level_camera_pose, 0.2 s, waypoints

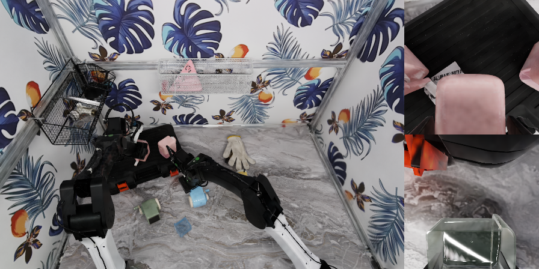R -50 857 480, -13 96 25, 83 -3 56, 54. L -276 733 576, 13 83 54, 97 0 -23, 69. Camera 872, 0 74 67, 100 0 0
R487714370487596525583497556054 L431683394513583554597500477069

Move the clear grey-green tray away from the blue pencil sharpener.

R487714370487596525583497556013 L431682394513583554597500477080
